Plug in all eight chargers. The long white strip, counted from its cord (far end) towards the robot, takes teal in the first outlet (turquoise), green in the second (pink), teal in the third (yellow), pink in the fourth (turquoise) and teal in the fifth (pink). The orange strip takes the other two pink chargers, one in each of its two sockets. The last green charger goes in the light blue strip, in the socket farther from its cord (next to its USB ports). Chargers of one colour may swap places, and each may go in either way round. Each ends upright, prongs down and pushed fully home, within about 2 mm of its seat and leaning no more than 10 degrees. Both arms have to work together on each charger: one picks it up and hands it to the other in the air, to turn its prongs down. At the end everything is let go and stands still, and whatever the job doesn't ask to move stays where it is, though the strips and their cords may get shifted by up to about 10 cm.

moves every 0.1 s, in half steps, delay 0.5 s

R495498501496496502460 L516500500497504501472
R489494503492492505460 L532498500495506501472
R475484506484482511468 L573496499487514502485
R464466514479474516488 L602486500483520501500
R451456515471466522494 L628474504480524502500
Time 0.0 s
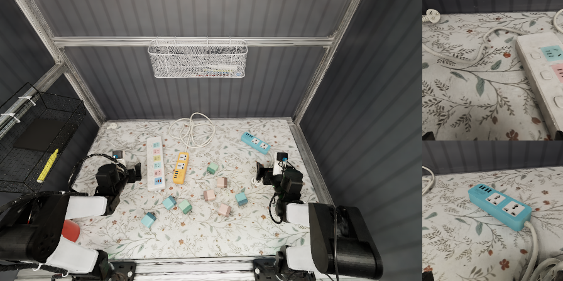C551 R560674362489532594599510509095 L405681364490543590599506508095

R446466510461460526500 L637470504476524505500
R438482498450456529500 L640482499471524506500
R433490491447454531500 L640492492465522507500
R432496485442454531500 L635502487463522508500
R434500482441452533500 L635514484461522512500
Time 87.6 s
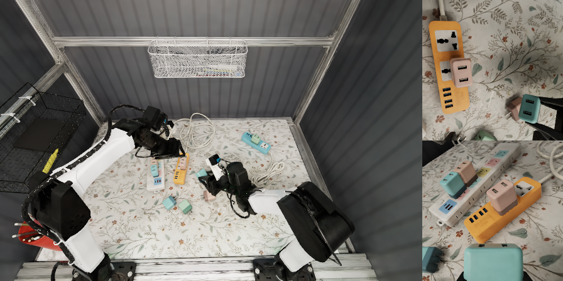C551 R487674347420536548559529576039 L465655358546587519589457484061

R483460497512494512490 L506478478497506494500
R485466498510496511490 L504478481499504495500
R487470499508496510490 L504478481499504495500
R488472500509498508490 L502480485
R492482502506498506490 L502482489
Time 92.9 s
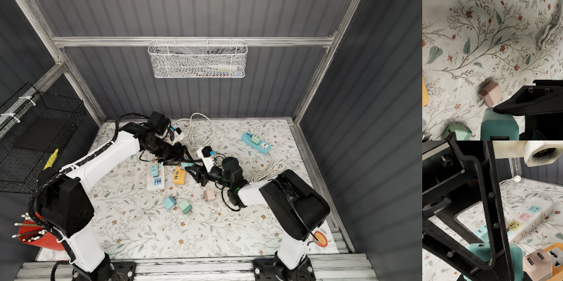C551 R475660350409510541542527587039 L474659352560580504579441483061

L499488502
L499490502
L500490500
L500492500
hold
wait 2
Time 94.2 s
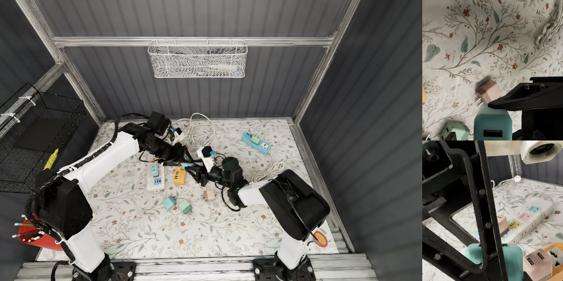C551 R475660350409510541542527587039 L475658351560580505579441483061

L503500499498502499485
R500500500500500500521
R500500500500500500521
R500500500500500500516
hold
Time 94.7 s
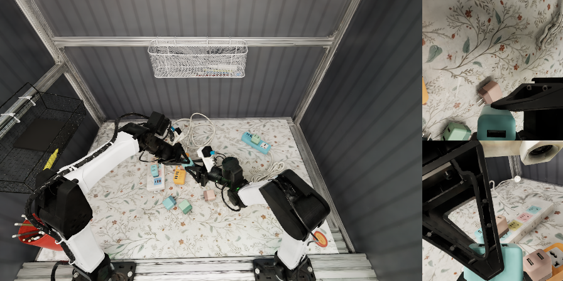C551 R475660350409509541542527587039 L474658351560580505579442483026

hold
hold
R511500493 L490504508502498504490
R523500488499500497500 L484506516505494508490
R534506469496502491500 L458510536510484518490
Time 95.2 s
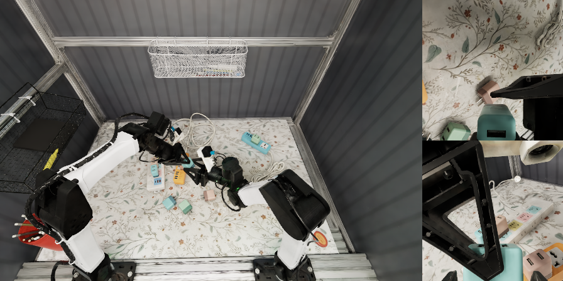C551 R475660350409509541542527587059 L474658351560580505579441483025

R543504455494504483500 L437516551516476528490
R532506442492510470500 L412520571523468539490
R518518438488514458500 L393520587526460546490
R505546436481518445509 L384518594531456551490
R501574431474520434509 L381516599532454552490
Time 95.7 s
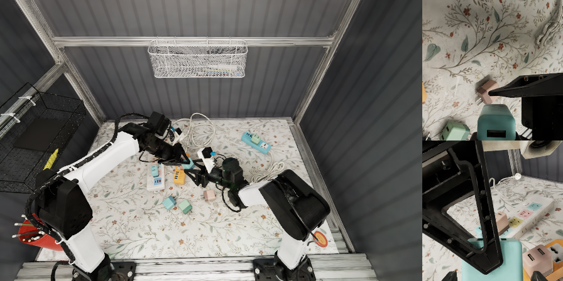C551 R476662349409512541542528586059 L474658351560580505579442483025

R506586439473524428500 L380516601534452553490
R509576445476526427500 L378518604534452553490
R514562448477528428500 L378520600532452552490
R517556447479528429500 L380520596532454549490
R522554450479530434500 L394518577528460542490
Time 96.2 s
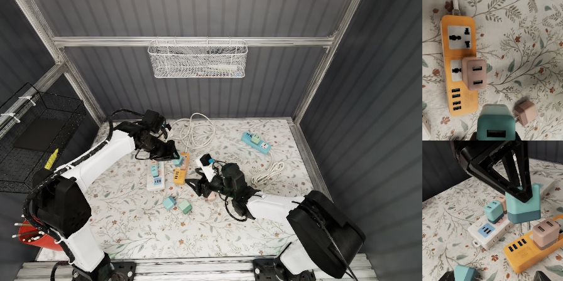C551 R478662337414529542550525583065 L460662361539589522592462491025

R526562452479528434500 L406518561526466534490
R535558465481526445500 L429516537520474526490
R536544475487522455500 L444522520512480519490
R535524488494518471500 L460514513509484512490
R527510497499512483500 L467508513508488510490
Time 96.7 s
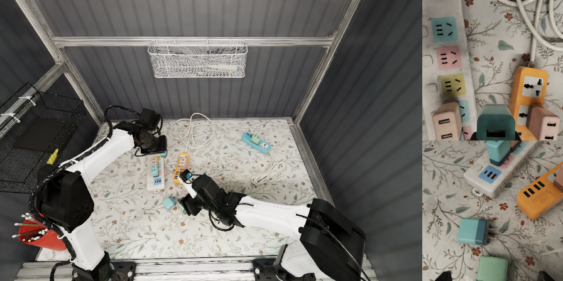C551 R473672323437565541564514576067 L443667375507591541599488508025

R518502501500508488500 L470504512507488509490
R511496504501506494500 L471502510507488509490
R509494505503504495500 L472502509507488509490
R507494504502504497500 L472504509505488508490
R505494503 L475504506505490508490
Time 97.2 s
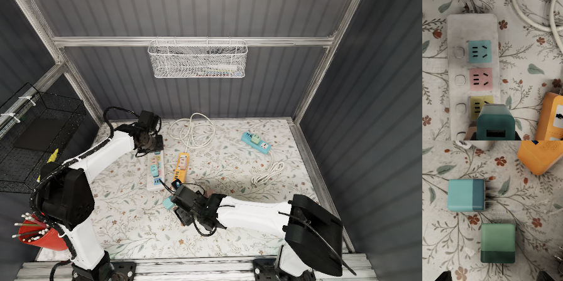C551 R474681316460583539573503569067 L436669379495588547599497515025

R501494503 L484502504504494505490
L492502502
hold
L502496501
L503496499
